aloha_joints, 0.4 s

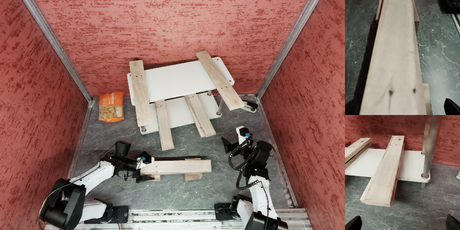R joints -20 54 20 14 -40 -12, 312 -305 189, 89 35 -28, 36 -93 -1, 92. L joints -20 79 31 -16 52 56, 191 90 94, -2 -84 -55, -100 1 2, 93. Camera -99 -18 1005, 56 0 -83, -3 -100 -2
[-0.356, 1.372, 0.536, -0.272, 0.908, 0.974, 0.99, -0.350, 0.943, 0.355, 0.240, -0.698, -0.205, 0.98]

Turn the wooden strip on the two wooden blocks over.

[-0.358, 1.365, 0.528, -0.251, 0.911, 0.964, 1.00, -0.350, 0.943, 0.355, 0.240, -0.698, -0.205, 1.00]
